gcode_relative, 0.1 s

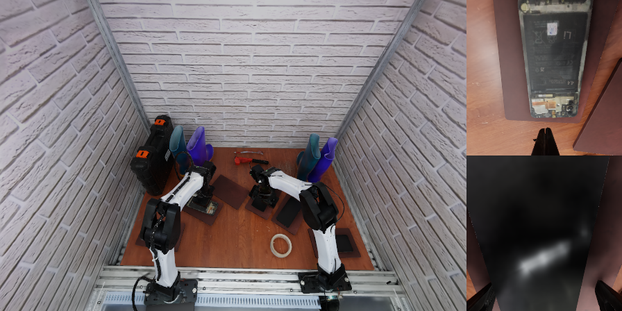R 359 -110 23, 0 0 -100, -56 -83 0, 92. L 341 177 87, 0 0 -100, 91 -42 0, 0. Camera -78 74 936, 64 -4 -77, -6 -100 1

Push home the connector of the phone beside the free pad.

T1 G91 G1 X0.8 Y0.4 Z9.3 A0.2 B-0.2 C0.0 S93.7
T2 G91 G1 X-0.8 Y0.5 Z-7.8 A0.1 B0.0 C0.2 S0.0
